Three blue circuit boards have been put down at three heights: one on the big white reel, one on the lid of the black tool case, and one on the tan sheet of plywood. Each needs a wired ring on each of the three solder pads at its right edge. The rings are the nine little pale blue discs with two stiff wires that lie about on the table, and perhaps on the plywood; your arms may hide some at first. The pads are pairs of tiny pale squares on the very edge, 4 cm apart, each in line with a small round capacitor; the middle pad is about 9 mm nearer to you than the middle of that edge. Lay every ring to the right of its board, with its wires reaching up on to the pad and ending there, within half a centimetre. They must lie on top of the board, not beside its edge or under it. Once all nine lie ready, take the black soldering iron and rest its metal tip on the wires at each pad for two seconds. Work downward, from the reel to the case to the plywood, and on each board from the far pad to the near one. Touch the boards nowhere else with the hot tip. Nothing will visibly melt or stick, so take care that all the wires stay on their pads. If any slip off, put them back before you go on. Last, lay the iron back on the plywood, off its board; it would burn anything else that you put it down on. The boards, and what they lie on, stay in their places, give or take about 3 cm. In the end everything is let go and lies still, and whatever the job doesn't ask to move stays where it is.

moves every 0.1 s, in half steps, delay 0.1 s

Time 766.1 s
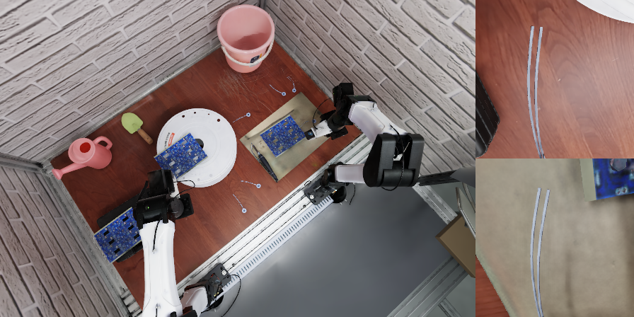C577 R588720327503600501459500591016 L451697252502600499595498532016

L466514498492440503500
L464518499494438502500
L464520503494438502500
L462518505496438504500
L461518509498438504500
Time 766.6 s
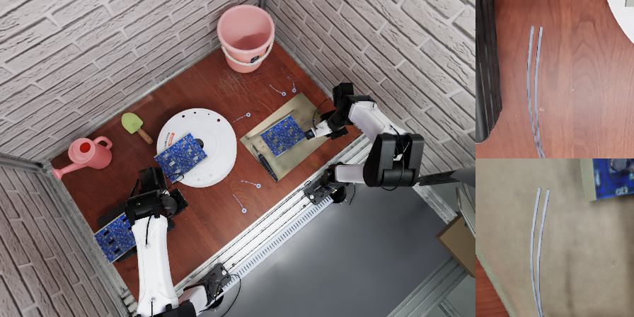C577 R588720327503600501459500591016 L446697253502600498578499562016

L460518507498436504500
L461518509498436506500
L459518513498436506500
L459520513498438506500
L457520511498436506500
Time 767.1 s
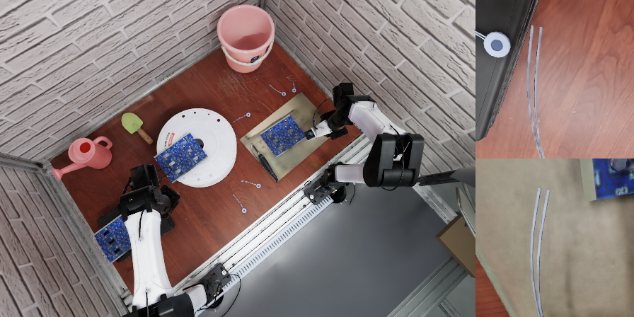C577 R588720327503600501459500591016 L441699254502600498552500585016

L459520509498436506500
L459520509500436506500
L459522509500438506500
L457522509499438508500
L457522509499436508500
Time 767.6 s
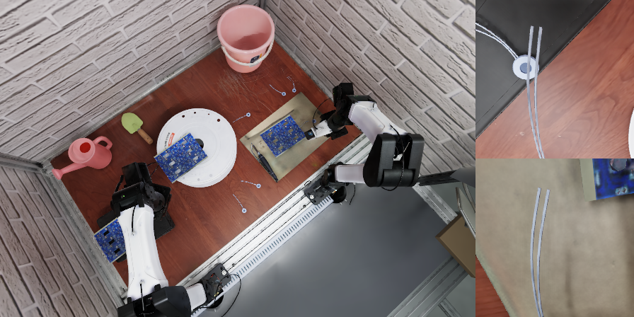C577 R588720327503600501459500591016 L435701256501600499519500598016

L457522509499436508500
L456522507498436506500
L456520507498436506500
L456522507498436506500
L458522505496436506500
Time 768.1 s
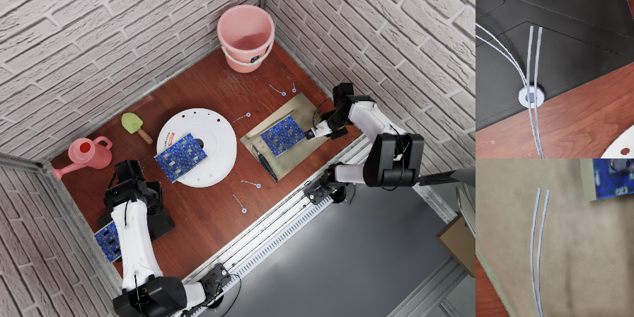C577 R588720327503600501459500591016 L430703259499600500484499599016

L458524505496438506500
L458524503496438506500
R495496514498498504500 L460524501496436506500
R488494531497496510500 L458524501496436506500
R483496543495496512500 L460524501496440506500
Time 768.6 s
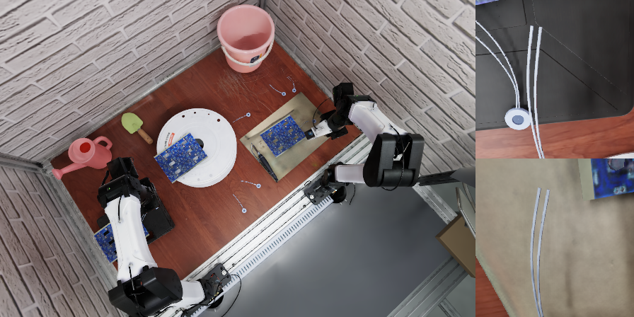C577 R588720328503600502459500591016 L424704261497600501451498587016

R481504539493494515500 L464524499496448506500
R486508523491496513500 L472522496496460504500
R489514509493496511500 L478528496496472504500
R492518503494498506500 L482532495496480504500
R494520500496498506500 L483536493494486502500
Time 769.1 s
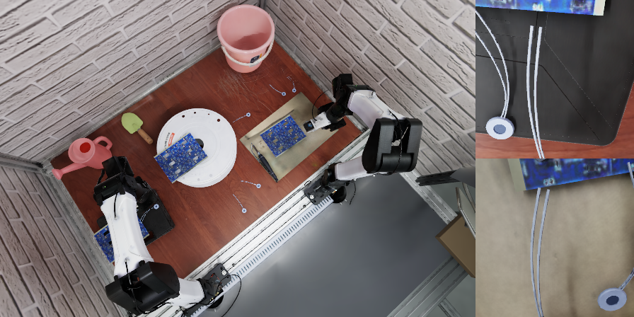C577 R586720334497600500457499590016 L421706262495600501432496574016

R496522500496498504500 L485542489492488501500
R496526498496498504500 L489548485490490501500
R498528494494500504500 L491550481490492499500
R497526492494500504500 L491546481490492499500
R497522492494500504500 L491538483492492499500
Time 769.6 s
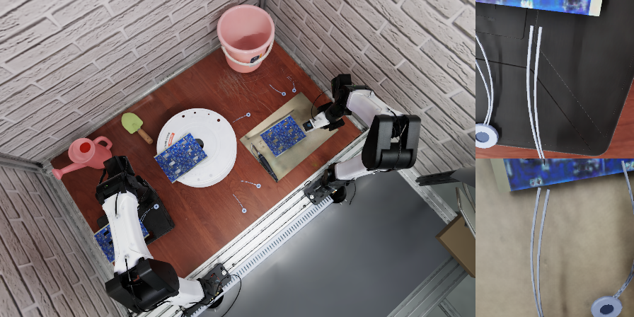C577 R586722336496600500457498590016 L420709263494600502430494571016

R497518492494500504500 L491532483492492501500
R497516490494500502500 L493530480490494499500
R497514488494498502500 L492528478490494499500
R497514488494498502500 L493528480490494499500
R497514486492500503500 L495526480492496499500
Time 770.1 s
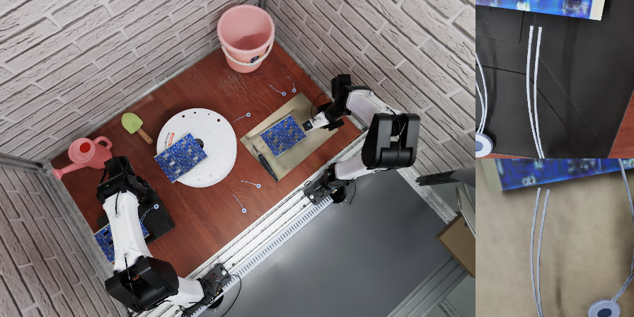C577 R586723336496600501457498590016 L419710263494600501429495570016

R497512488494500502500 L497516488494498500500
R497508492 L498506494
R500502496
hold
hold
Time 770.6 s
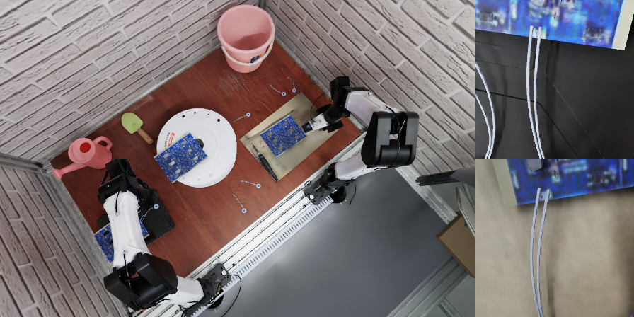C577 R585725334495600498456500590016 L418713261494600498428497569016

hold
R500500502500500500514 L502500502500500500514
R500500502500500500508 L502500502500500500508
L500498502
L502500502
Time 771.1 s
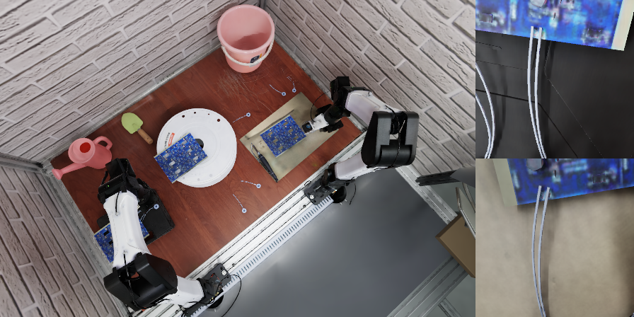C577 R585725334495600498457500590027 L418713261494600498428497569027

L502500502
L502500502
L502500500
L500498500
hold
R500482502 L500482500
R500466502 L500466500
R500454502 L500450500
R500446498 L500438500
R490456507498514500512 L534456494498516496512
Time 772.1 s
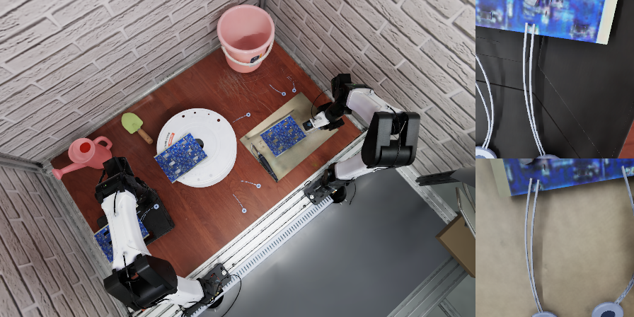C577 R585722336495600498457499590024 L418709262493600499428496569024

R483468517496530498512 L563474487498532494512
R476478528496544496507 L587488480498546494507
R472488532494552496500 L597484481500554494500
R472492532492558497500 L589480489506556496500
R474492534494560494500 L582484496508556495500
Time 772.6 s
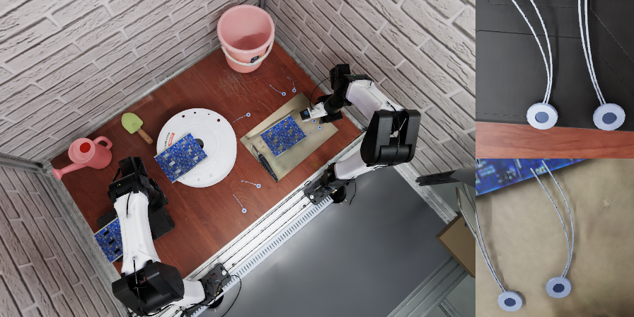C577 R582717342495600499473499596036 L430708259496600495443502582035

R475490536494560494500 L582490496508556493500
R477490536496560494500 L584492498508556493500
R479490536496562494500 L586492498510558493500
R479490536495562492500 L586490498510558493500
R479490536495562492500 L586490496509556491500
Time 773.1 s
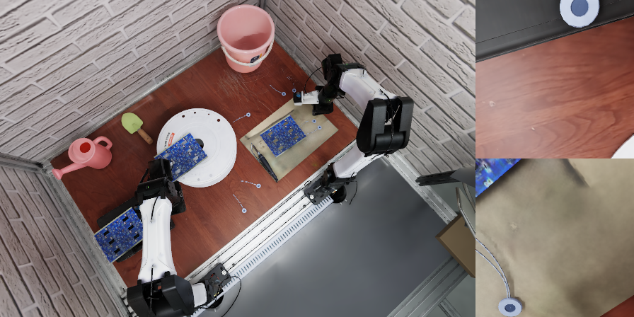C577 R576715351495600499506502600036 L447709257497600495474504597035

R479490538495560492500 L584492498509556491500
R479490538495560492500 L586494496509556491500
R479490538495560492500 L586494496507556491500
R479492538497560492500 L586494496507556491500
R479492536497562492500 L586494496507556491500
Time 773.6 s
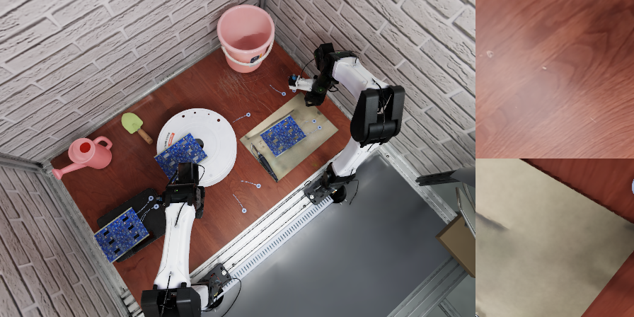C577 R571714360497600498539503592036 L463710255499600496509504600035

R479492538497562492500 L586494492509556491500
R479490540497560492500 L588494492509556491500
R479490540497560492500 L588494494509556491500
R479492538497560492500 L588494496507556491500
R479492536497560492500 L586496494507556489500
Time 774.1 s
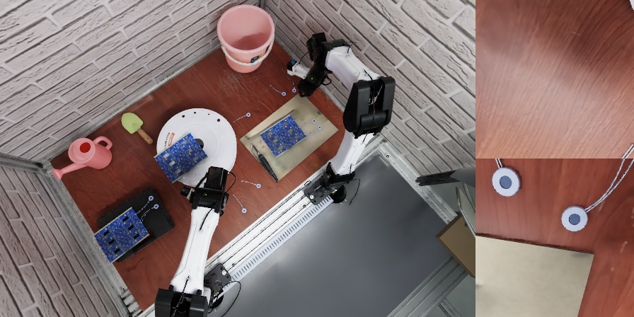C577 R566712370498600498568503573036 L481711254500600497543503590035

R477492536497560492500 L586498492505554490500
R477492538498560494500 L586500492505554492500
R478492534500556494500 L582504492503552492500
R486496523500544494500 L560504496503540492500
R491498513499534492500 L550508500504532494500
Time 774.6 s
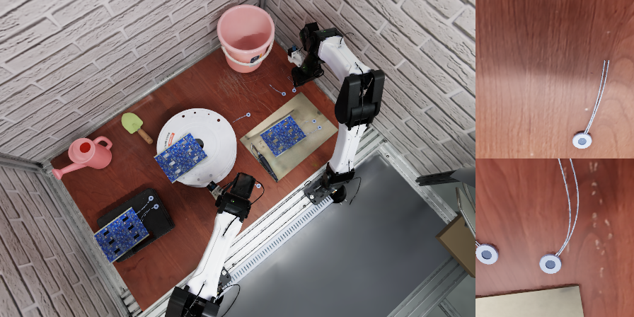C577 R561711378498600498588503548036 L497712251501600498571500571035

R495500508499526492500 L544508503504528494500
R495502508500520494500 L544510503504528494500
R495502508500516494500 L536508503504522494500
R496508506502510494500 L525508506504516494500
R496512506502508494500 L516510505504510494500
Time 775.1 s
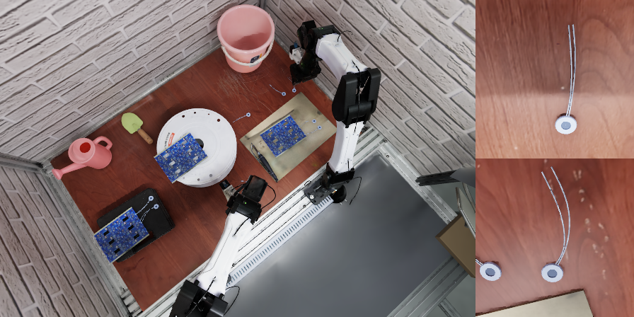C577 R560712380498600496593503535036 L503714250502600498580500560035

R496516504502506494500 L514516503502508494500
R496522506502504494500 L514520499502508494500
R496524506504504494500 L514522499500508496500
R498526506504504496500 L514520499502508494500
R498522504504504494500 L512514499502506494500
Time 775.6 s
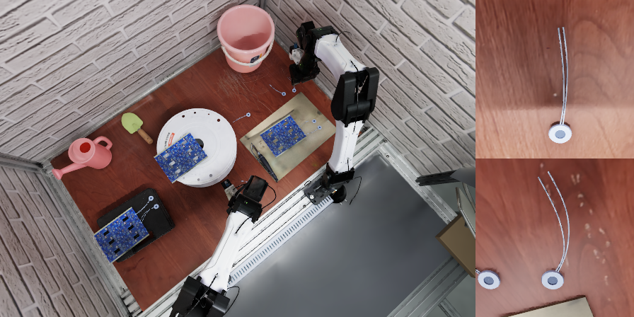C577 R560713380498600496594503533036 L504717251502600499581499558035

R498516504504502496500 L510508499502506494500
R498512504504502496500 L512502499502506494500
R498510502502502494500 L510500499502506496500
R498508502502502494500 L510500497500506496500
R498508502 L510500497500506496500
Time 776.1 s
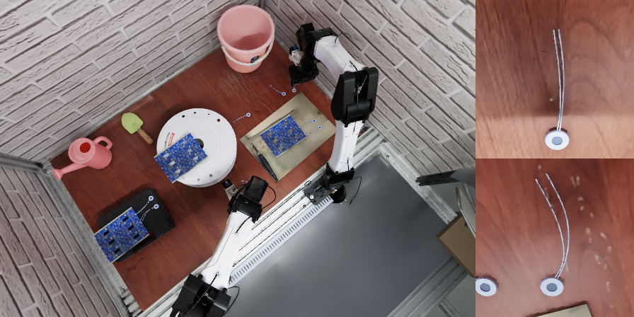C577 R560715381499600497594502533036 L504719251503600500582498558035

R498506502 L508500497500504496500
R500506502 L506500498
R502504502
R502504500
hold
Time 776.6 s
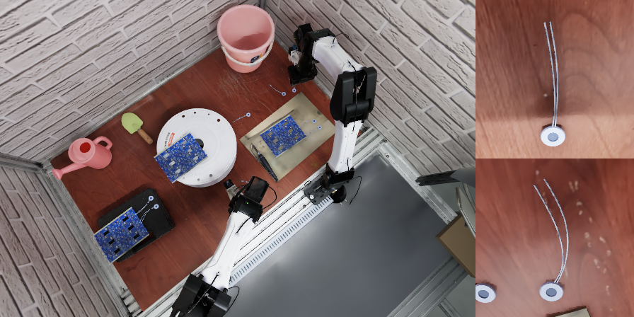C577 R560716381501600498595500532036 L505719251504600499583497556035

hold
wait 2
R500518498500502502500 L500516498
R500534496 L500530498
R500540496500504502500 L500540498
R496526504 L502530504
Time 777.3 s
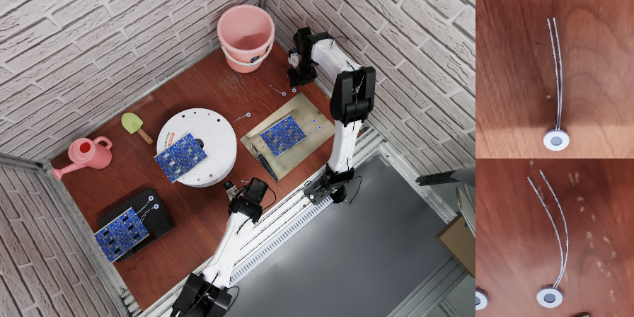C577 R560719380502600496595500531036 L505721250504600499583497556035

R495520510 L502528506
R495518510 L502526506
R496514506 L500524504
R496514504 L500524504
R496512504 L500522504
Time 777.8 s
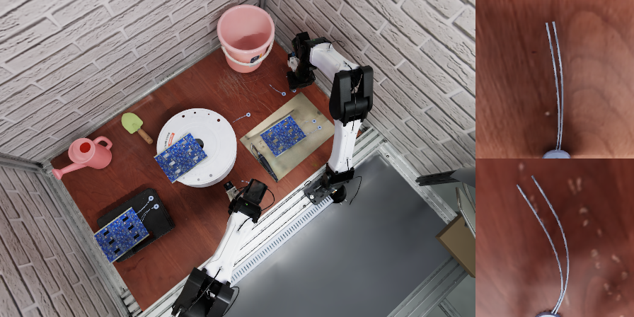C577 R560724380501600497595500530036 L505725250505600500583496556035

R496512502 L500520502
R498512502 L500518502
R498514502 L500520500
R498514502 L500524500
R496510502 L498522500
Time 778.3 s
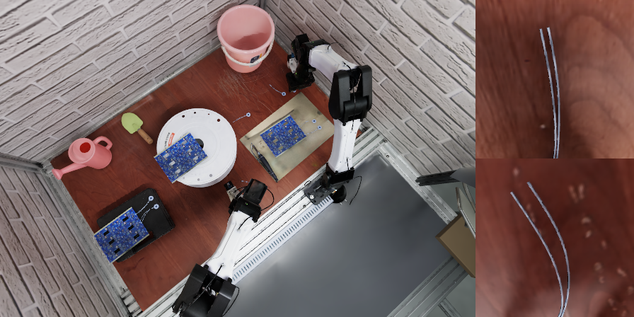C577 R560726380501600497595500530036 L505727250505600500583496556035

R498506502 L498516500
R498506500 L500510502
R498506498 L498508500
R498506498 L498508502
R498506498 L498508500
R498506498 L498506502
R498506498 L500506500
R498506498 L500506502
R500506498 L498506502
R500506498 L498506500
R500506498 L498506500
R500506498 L498506500
R500506498500500500484 L500506500500500500485
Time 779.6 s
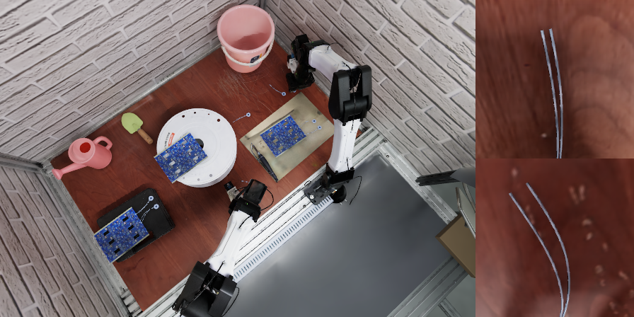C577 R560727380501600497595500530036 L505729250505600500583496556035

R498506498500500500484 L500506500500500500485
R500506498498500500491 L500506500498500500491
R500500496 L500506500
L502506500
L502506502
R500500498498500500490 L502506502500500498490
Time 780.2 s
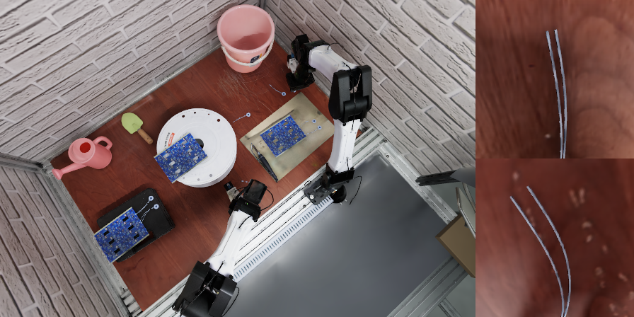C577 R560727380501600498595500530021 L505729250504600500583497556021

R500500498498500500490 L502506502500500498490
R500500500500500500495 L502502500500500498495
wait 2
R500500498498500500506
R500476498 L502480502500500498506
R500452498 L502456500
R500452500 L502456500
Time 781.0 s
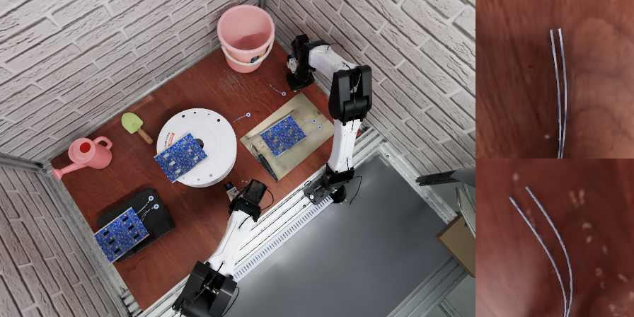C577 R560726380501600497595500530016 L505729250504600500583497556016

R498456504 L502458502
R498466504 L502464502
R498472502 L500466502
R498472506 L502466504
R497474508506500502500 L502466506
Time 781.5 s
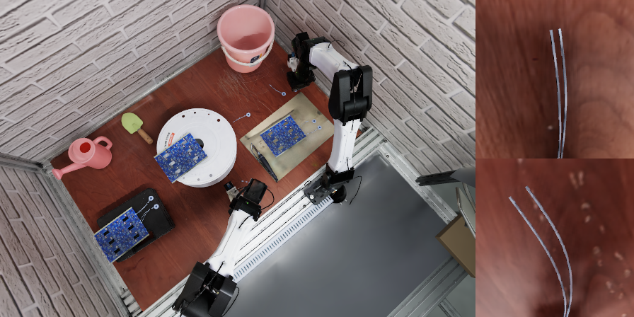C577 R560724379502600495595500530016 L505728250503600498583498556016

R497478508506500502500 L502468506
R498482506 L502476504
R498482506 L500490500
R498482506
R498484506
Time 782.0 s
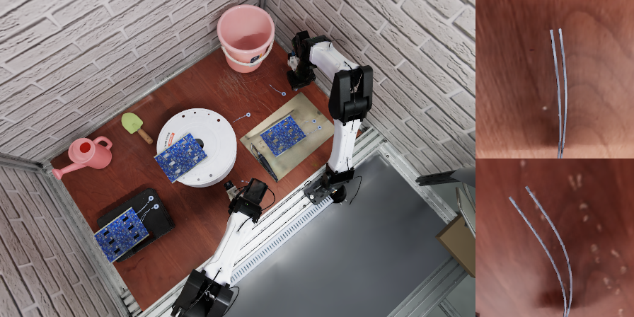C577 R560722380502600495595500530016 L505724250505600500583496556016

R498492502
hold
R500504498
R500504498
R500504498
R500504498
R500504498
R500504498
R500504500
R502504500
R502504500
R491494491500494500500
R481484483500488500500
R459474467500474502500 L476486500498484502500
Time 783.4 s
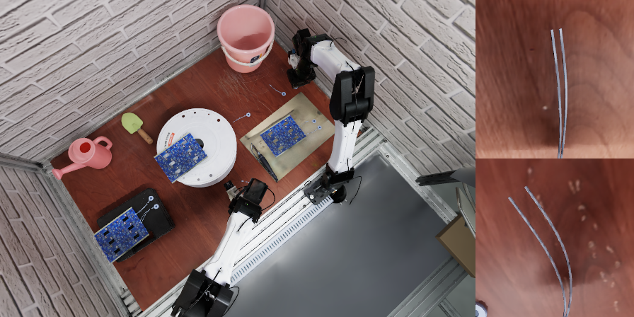C577 R559720380501600497595500531016 L505724250505600500583496556016

R447466454500464502500 L452470499498468502500
R440464444498456504500 L433458495498454502500
R438468442496454504500 L423444494498446502500
R440472440496454504500 L425450487498444502500
R441474440496454502500 L426464481496444504500
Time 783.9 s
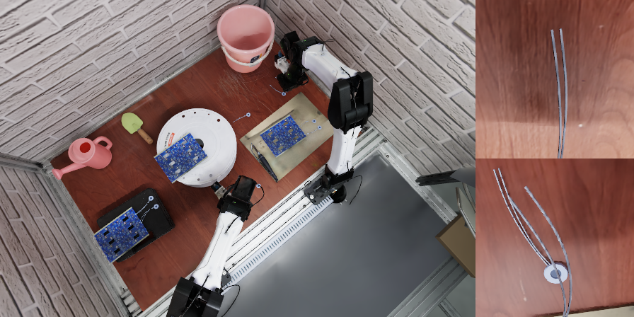C577 R547714372500600499586501551016 L496719252505600501571496571016

R441472438496454502500 L426476481494444504500
R440470440496452504500 L426482479494444504500
R441472440496452504500 L424486475494442504500
R443474438496452504500 L424486473494442504500
R443474438496454502500 L424486473494442506500
